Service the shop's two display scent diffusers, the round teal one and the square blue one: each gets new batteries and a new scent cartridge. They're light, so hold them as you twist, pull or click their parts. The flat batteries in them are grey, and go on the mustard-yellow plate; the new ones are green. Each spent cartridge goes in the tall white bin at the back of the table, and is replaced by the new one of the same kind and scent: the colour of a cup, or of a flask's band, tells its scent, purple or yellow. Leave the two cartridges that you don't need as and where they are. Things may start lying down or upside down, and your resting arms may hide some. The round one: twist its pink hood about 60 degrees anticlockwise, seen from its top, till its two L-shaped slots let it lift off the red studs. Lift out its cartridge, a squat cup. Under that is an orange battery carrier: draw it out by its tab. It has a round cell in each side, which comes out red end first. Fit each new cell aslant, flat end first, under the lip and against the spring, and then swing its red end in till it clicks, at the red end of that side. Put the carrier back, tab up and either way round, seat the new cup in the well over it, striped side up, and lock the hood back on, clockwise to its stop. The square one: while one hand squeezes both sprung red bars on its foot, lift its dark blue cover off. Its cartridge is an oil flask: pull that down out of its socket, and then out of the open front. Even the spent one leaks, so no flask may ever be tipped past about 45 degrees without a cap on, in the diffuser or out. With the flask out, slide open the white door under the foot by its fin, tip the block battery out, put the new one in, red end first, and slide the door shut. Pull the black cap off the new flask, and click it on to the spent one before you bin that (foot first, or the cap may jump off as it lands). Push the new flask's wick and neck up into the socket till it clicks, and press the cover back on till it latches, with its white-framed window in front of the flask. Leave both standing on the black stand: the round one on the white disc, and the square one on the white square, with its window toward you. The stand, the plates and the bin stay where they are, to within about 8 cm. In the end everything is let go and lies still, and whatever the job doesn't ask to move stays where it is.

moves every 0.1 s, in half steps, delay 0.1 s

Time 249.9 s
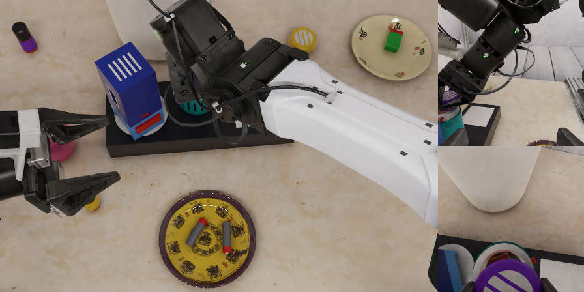C566 R492644353482573566596499527051 L468629310596492526526499403071

R496494499503484503490
R505494504503492503490
R509496505
R513496504
R515498505
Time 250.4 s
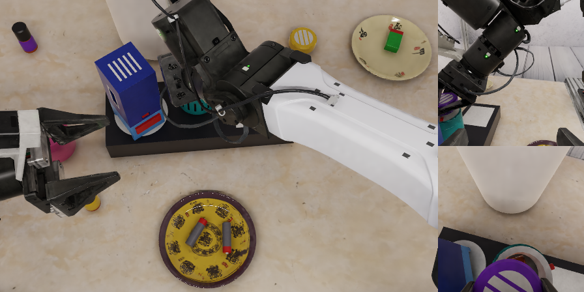C566 R489644352474572565593500537051 L468629310596492526526499403071

R513496504
R507496504
hold
hold
R501504498
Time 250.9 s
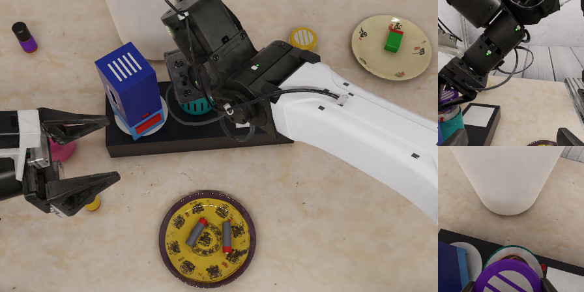C566 R491643353474571565593501536051 L468629310596492526526499403071

hold
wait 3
R503500499499502497490
R508500501497504495490
R504500506497502495490
R502500513
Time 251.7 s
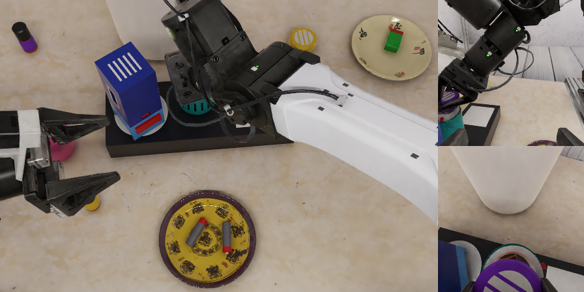C566 R491644353474572565593500536051 L468629310596492526526499403071

R498498520
R496500526
R496510520
R496522511496502494490
R498534508494502494490
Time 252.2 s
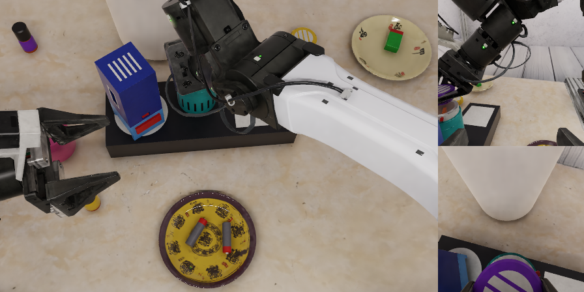C566 R491640355474570566593501536051 L468629310596492526526499403071

R498538506494502494490
R498540506494502494490
R498544506496502494490
R498548506496502494490
R498550506496502494490
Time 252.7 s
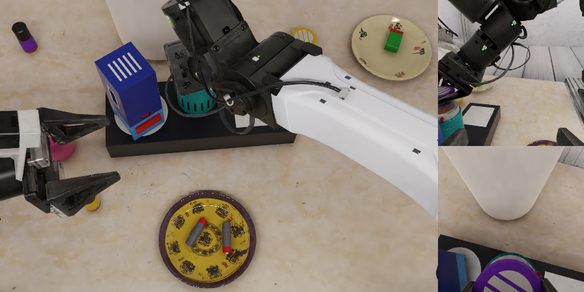C566 R491641355474570566593501536051 L468629310596492526526499403071

R498546506494502494490
R498540506496502494490
R498538506496502494490
R498536506496502494490
R498536506496502494490
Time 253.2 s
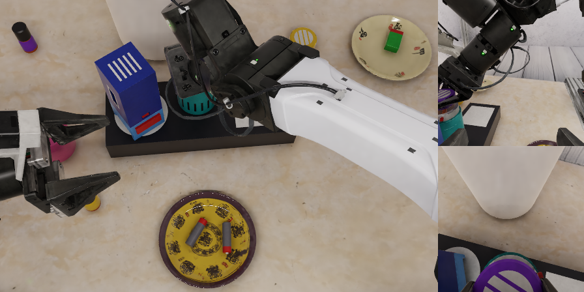C566 R491643355474571566593501536051 L468629310596492526526499403071

R501532504496502494490
R501518503
R500510500
R500510500
R500508500
R500510500
R500508500
R500508500
R500508500
R500508500
R501508498
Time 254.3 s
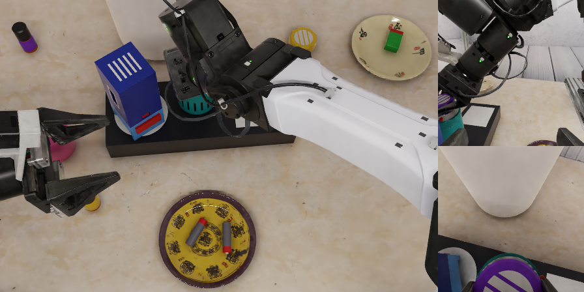C566 R491646356476571566594499535051 L468629310596492526526499403071

R501508498
R501510496
R501508496496498499520
R501510496496498499520
R501508496498498499518
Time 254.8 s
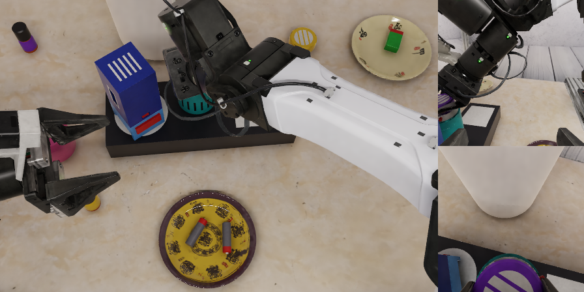C566 R491647356477572565594499535061 L468629310596492526526499403071

R501488496
R501470498504500506500
R501466498504500506500
R508448482504500506500
R514430463504500506500
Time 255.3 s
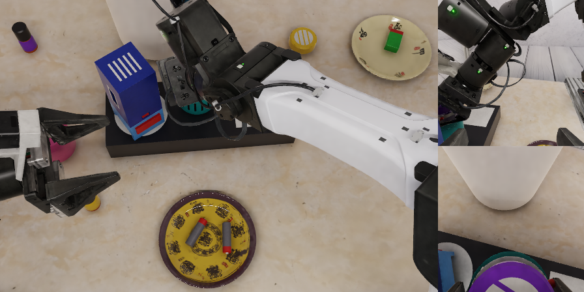C566 R491651356478574563594498535070 L468629310596492526526499403071

R519422447
R522426440
R513460454
R507490471
R505512485498502493500
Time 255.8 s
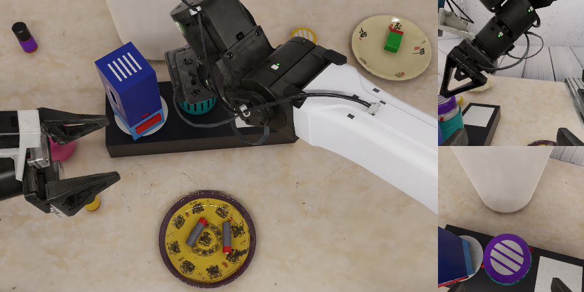C566 R494636349474571565593502535070 L468629310596492526526499403071

R505516491498502493500
R502510494500502494500
R499506496
R499504496
R499504497
